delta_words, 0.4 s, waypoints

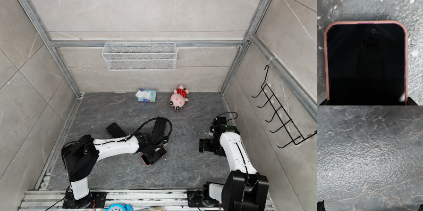R 282 786 326, 1 100 6, 99 0 -17, 91. L -30 853 335, 19 97 15, 58 1 -81, 74. Camera 888, 0 77 64, 100 0 0

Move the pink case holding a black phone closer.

R right 0 tipaway 0 L left 139 up 19 near 55 tipaway 1 cw 32 tipright 7 close 19
